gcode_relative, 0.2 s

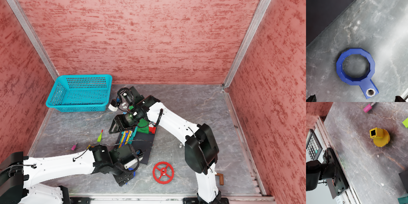R 262 102 205, -21 75 -63, 55 -45 -70, 26. L 130 53 70, 14 -20 -97, -83 -56 -1, 74. Camera -123 -66 882, 63 -1 -78, 0 -100 1

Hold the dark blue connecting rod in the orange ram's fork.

T1 G91 G1 X0.0 Y0.0 Z0.0 A0.0 B0.0 C0.0 S26.1
T2 G91 G1 X2.4 Y-2.0 Z-9.8 A-0.4 B-0.1 C-0.1 S74.0
